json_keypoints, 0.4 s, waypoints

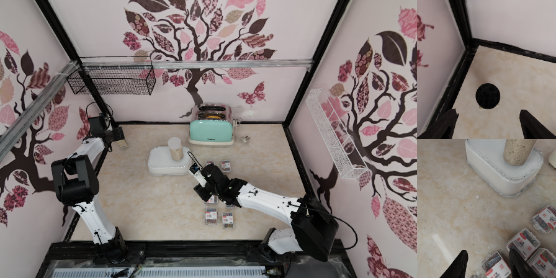R 241 -17 138, 45 53 -72, 77 -64 0, 50. L 535 448 157, 74 21 -64, 27 -96 0, 71. Camera -129 -60 899, 64 0 -77, -1 -100 -1
{"right": {"points": [187.0, -80.5, 224.9, 213.9, 5.5, 138.4, 267.4, -39.2, 138.6]}, "left": {"points": [446.6, 423.6, 234.6, 547.2, 404.5, 157.2, 522.8, 492.4, 157.6]}}

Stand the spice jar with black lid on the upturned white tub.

{"right": {"points": [187.2, -80.5, 225.2, 213.7, 5.8, 138.6, 267.8, -39.3, 138.9]}, "left": {"points": [482.3, 435.1, 179.4, 581.6, 415.7, 100.6, 557.7, 502.9, 101.0]}}
